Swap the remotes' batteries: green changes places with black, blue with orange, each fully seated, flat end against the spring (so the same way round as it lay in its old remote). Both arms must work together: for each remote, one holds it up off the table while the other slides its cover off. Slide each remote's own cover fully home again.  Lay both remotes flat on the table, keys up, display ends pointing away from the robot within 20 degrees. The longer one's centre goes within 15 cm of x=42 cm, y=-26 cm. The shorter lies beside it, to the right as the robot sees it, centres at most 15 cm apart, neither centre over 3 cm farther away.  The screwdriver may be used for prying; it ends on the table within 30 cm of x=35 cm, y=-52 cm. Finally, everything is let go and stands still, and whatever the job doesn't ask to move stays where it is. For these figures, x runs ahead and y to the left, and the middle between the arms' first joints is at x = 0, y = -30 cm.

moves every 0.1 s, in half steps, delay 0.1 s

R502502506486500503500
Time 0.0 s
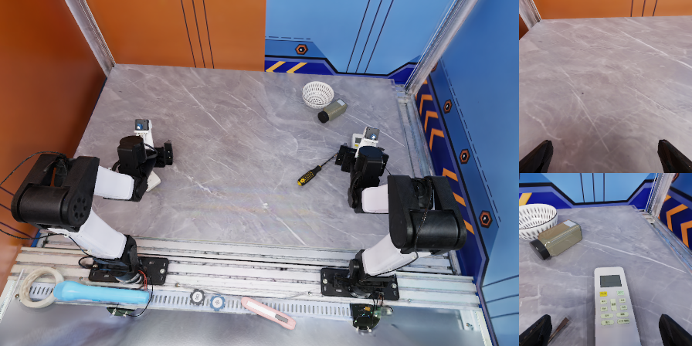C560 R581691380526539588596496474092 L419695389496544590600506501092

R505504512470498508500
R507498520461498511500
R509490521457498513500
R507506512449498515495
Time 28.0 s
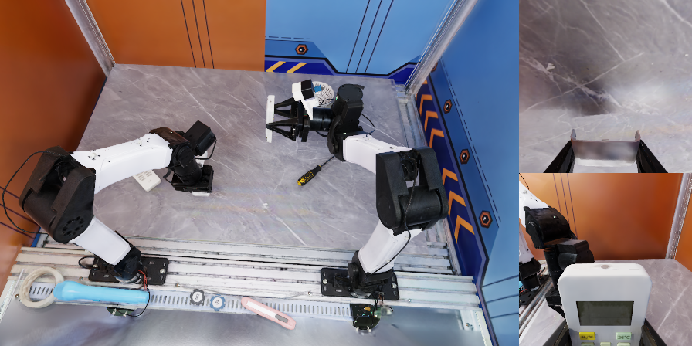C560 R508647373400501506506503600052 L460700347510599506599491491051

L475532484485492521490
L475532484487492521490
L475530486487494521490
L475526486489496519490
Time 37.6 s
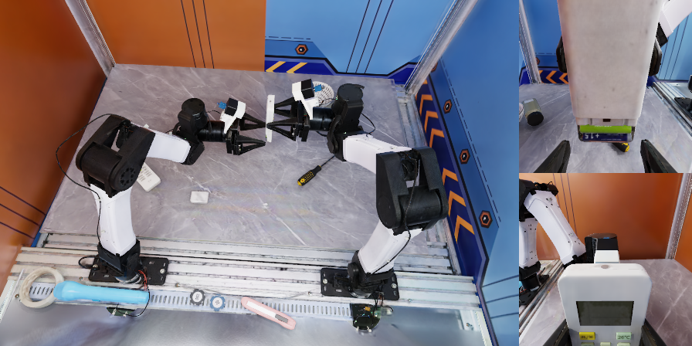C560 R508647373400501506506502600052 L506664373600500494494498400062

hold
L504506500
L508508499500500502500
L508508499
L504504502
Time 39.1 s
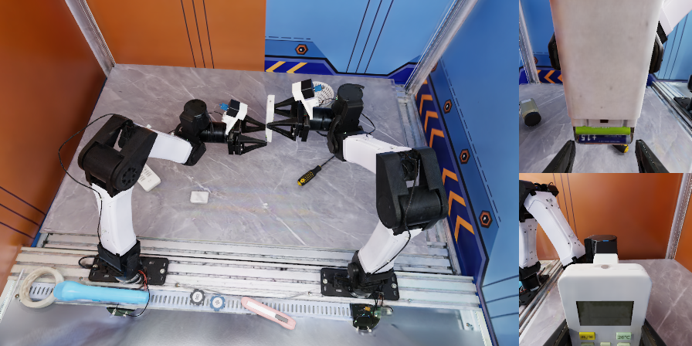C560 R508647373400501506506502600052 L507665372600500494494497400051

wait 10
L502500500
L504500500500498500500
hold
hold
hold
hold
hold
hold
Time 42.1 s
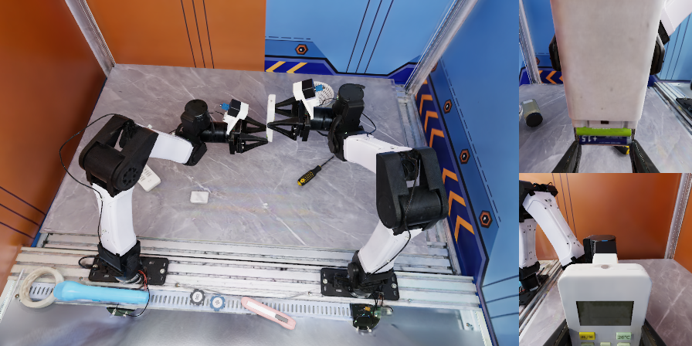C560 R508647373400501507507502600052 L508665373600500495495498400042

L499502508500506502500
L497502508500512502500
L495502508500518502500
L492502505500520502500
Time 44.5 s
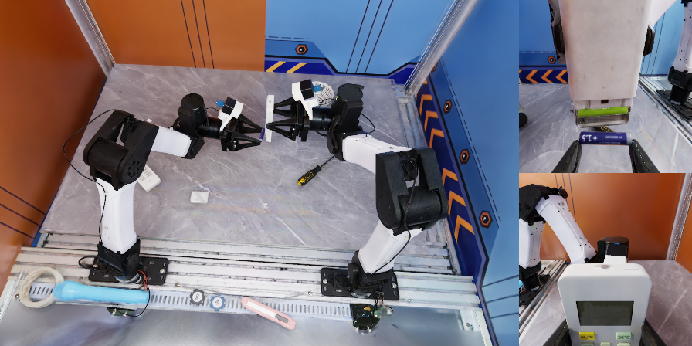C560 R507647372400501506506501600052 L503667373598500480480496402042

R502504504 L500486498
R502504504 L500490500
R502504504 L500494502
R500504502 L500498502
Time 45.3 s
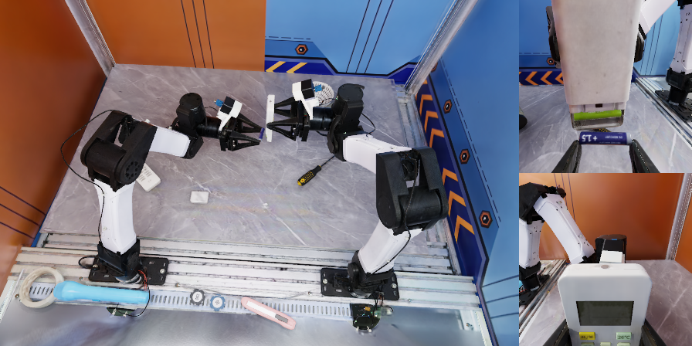C560 R508647373400501506506502600052 L503665372598500479479497402042

hold
hold
hold
hold
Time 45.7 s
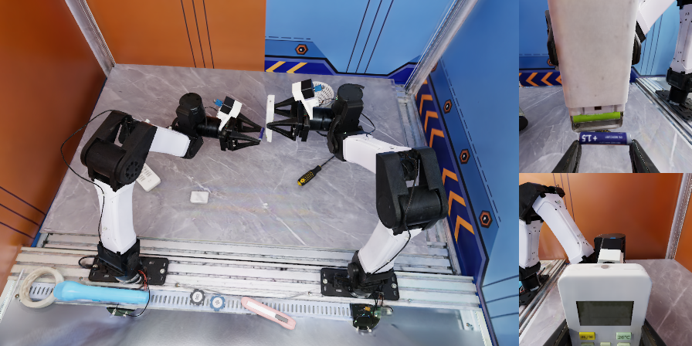C560 R508647373400501506506502600052 L503665372598500479479498402042

hold
L487512493495488508500
L475524486489474517500
L464534478484464523500
L463536480484458527500
L465546484480456529500
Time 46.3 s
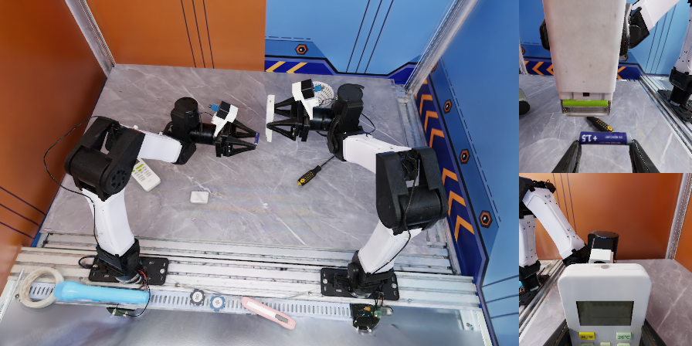C560 R508647373400501506506502600052 L499666368599505490490491401042

L465556484476456534500
L469560480474458536500
L470560474473460538500
L472560468471464540500
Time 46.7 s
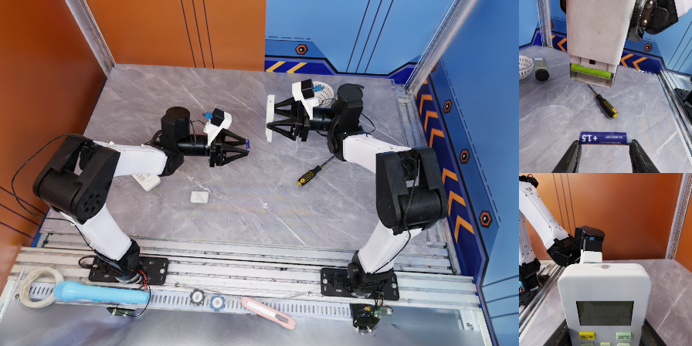C560 R508647373400501506506502600052 L492671365597521513517480404042

L475564462469466540500
L473566460467466540500
L471570458463466541500
L469568458461464543500
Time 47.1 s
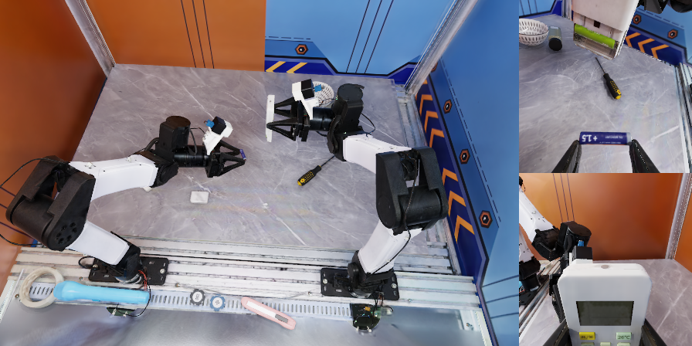C560 R508647373400501506506502600052 L490675360590536522533474409042

L469566458461464543500
L469566456461464543500
L469564456461464543500
L471560458463464543500
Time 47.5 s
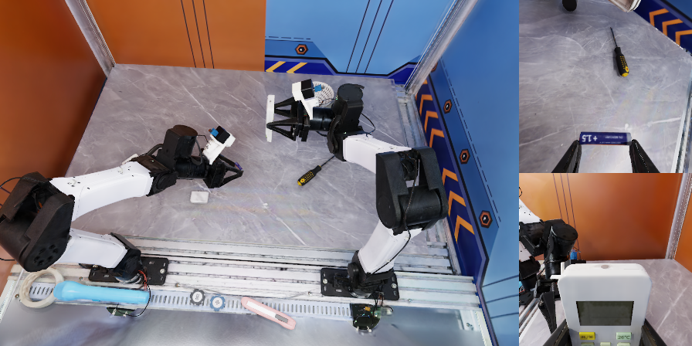C560 R508647373400501506506502600052 L486683352576558528554467422042

L473550462465462540500
L478536465467462538500
L482528469469462538500
L484528467471462538500
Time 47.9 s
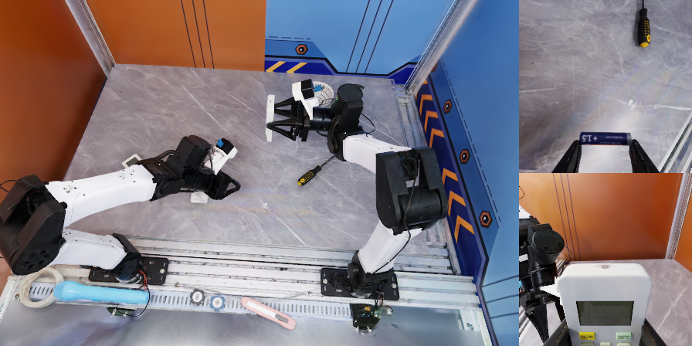C560 R508647373400501506506502600052 L484688345560576527571466438042

L484532465469462540500
L481542463467462542500
L481544461465460544500
L481540461465460544500
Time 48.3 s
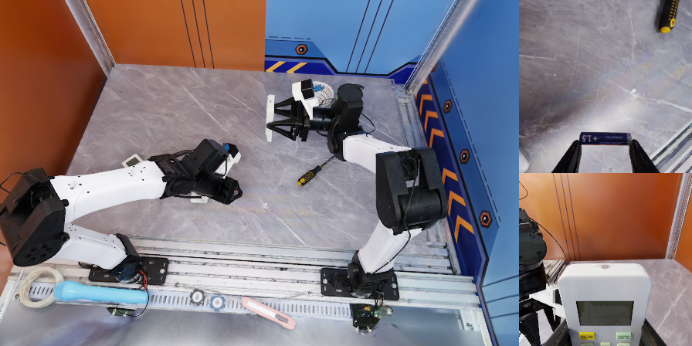C560 R508647373400501506506502600052 L485690341545586524582470452042

L483538459467462544500
L481536457467462544500
L479538453467462546500
L477538451467464546500
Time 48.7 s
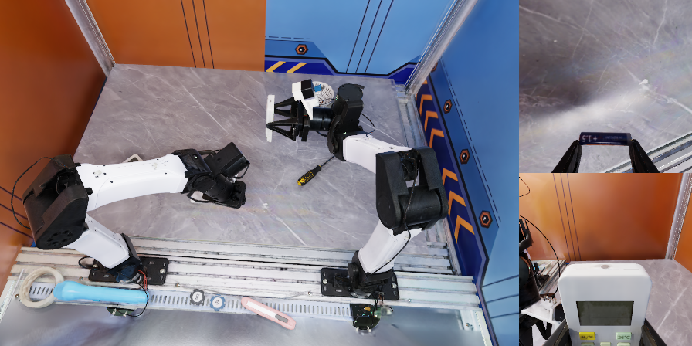C560 R508647373400501506506502600052 L486694336527595516593478471042

L477538449465464548500
L473542458473470542500
L471544464478478534500
L470542468484486527500
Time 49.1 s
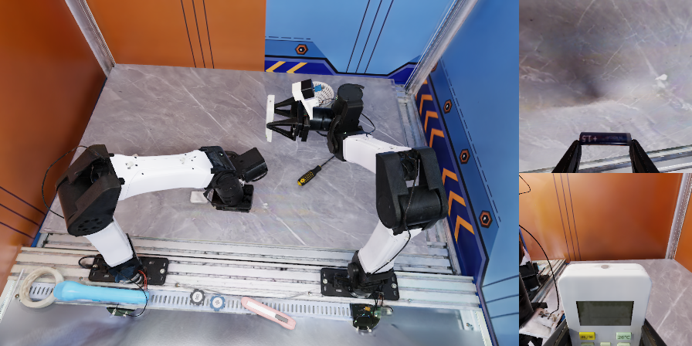C560 R508647373400501506506502600052 L488698332511599506599490488042

L472536472488492523500
L478534473487494521500
L478528475489498519500
L478530477491498517500
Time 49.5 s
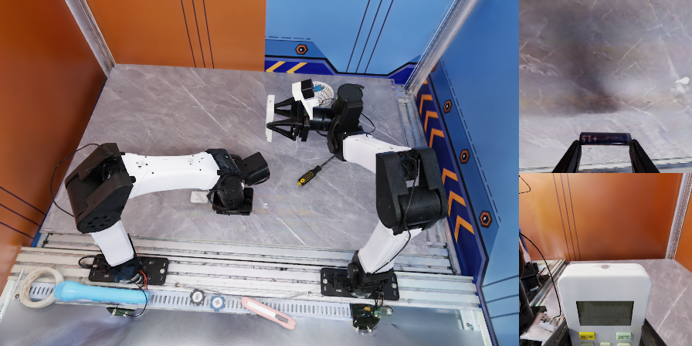C560 R508647373400501506506502600052 L487702331506600503600494494042

L481530479491500517500
L481534479493502515500
L478534477491502517500
L478530477493502515500
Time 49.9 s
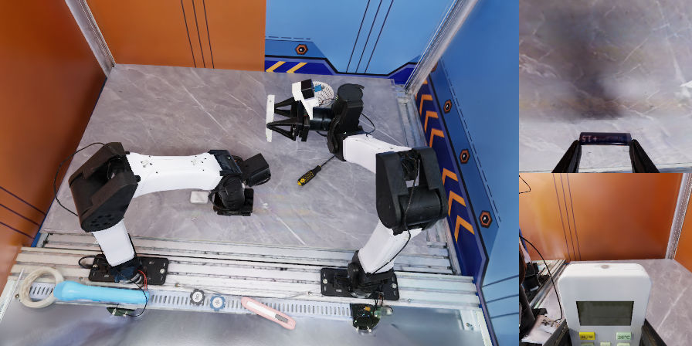C560 R508647373400501506506502600052 L487703331506600502600494495042

L476526478491502517500
L474526476491502517500
L474526476491502517500
L474524478491502517500
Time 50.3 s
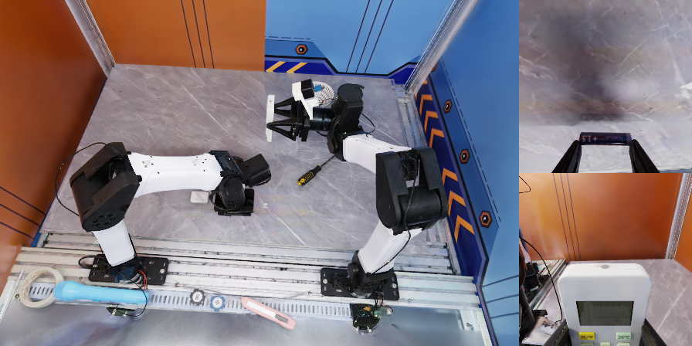C560 R508647373400501506506502600052 L487704330506600502600494495042

L475520480493502515500
L479512483495500512500
L485506491496500506500
L492502497
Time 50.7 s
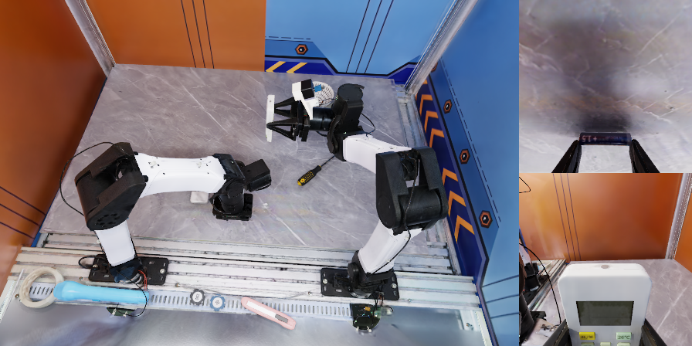C560 R508647373400501506506502600052 L485707328500600499600500494042

L496500500
hold
hold
hold
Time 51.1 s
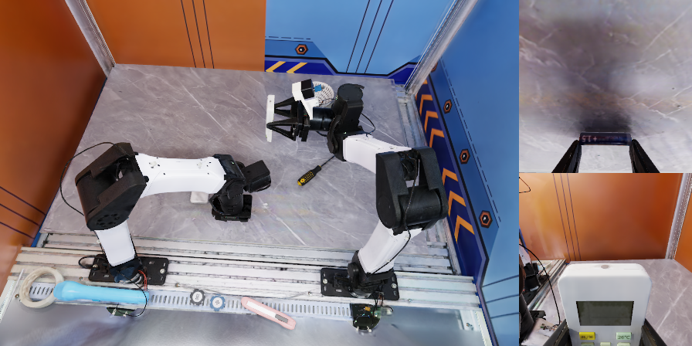C560 R508647373400501506506502600052 L484707328499600498600501494042

hold
L500500500500500500515
L502500500500500500515
L502500500500500500509
hold
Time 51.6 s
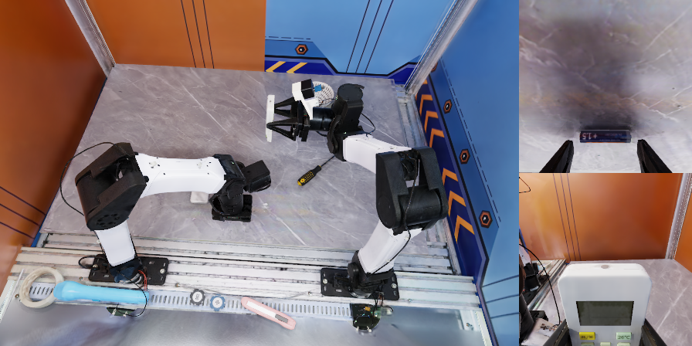C560 R508647373400501506506502600052 L484707328499600498600501494056

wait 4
L501468510508506493500
L499436518513512487500
L498430528520522477500
L499430540530530468500
L495450546534532466500
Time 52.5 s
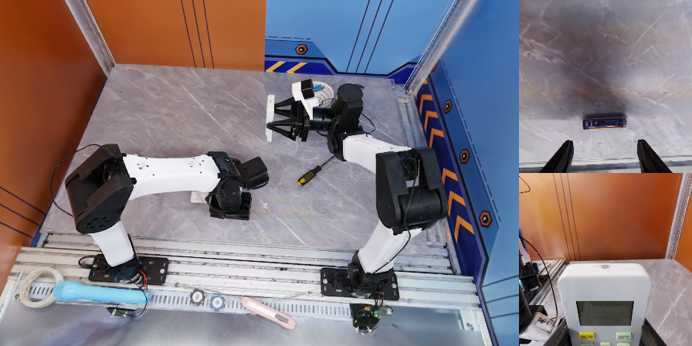C560 R508647373400501506506502600052 L484701328505600502599495489056

L497468550536534466500
L508472554538536463500
L516466557541538459500
L524458559543538455500
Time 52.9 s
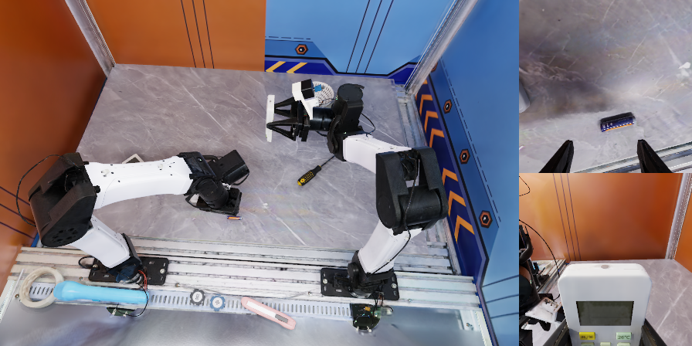C560 R508647373400501506506502600052 L479699333518598511596485475056

L528454558543540455500
L532450558543540453500
L536448558543540453500
L538444558545542453500
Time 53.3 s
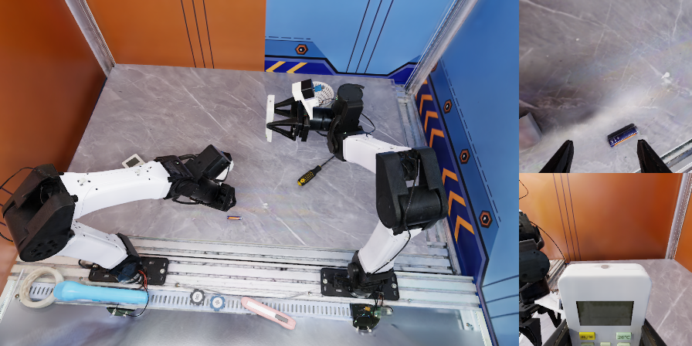C560 R508647373400501506506502600052 L478697339536591520588475459056

L542438557547542451500
L544434557549542451500
L546428557551542448500
L548422557551542448500
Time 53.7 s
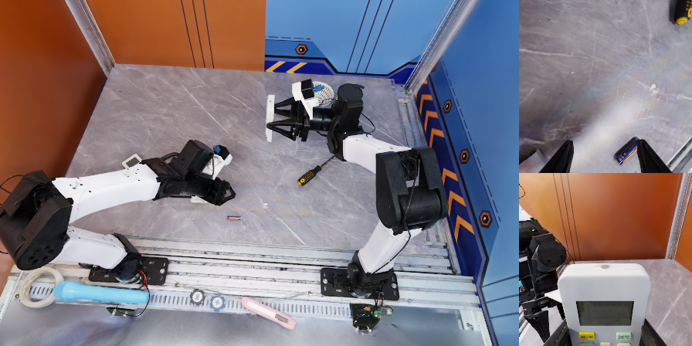C560 R508647373400501506506502600052 L479695345553581524576467444056

L550416557553544448500
L552416555553544448500
L552420553553544450500
L549422549553544452500
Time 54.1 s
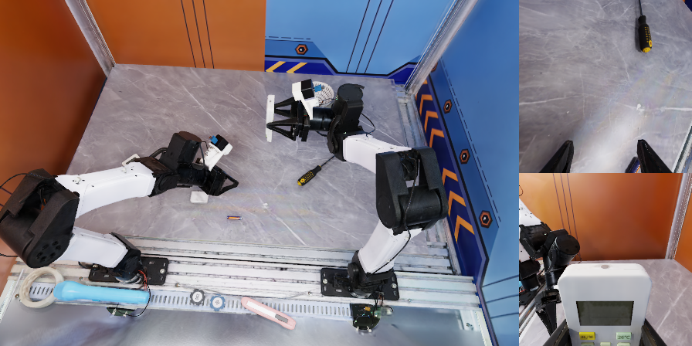C560 R508647373400501506506502600052 L483690353573563525557463427056

L549416549555542450500
L549410549557542450500
L549404549557542450500
L550396551559542448500
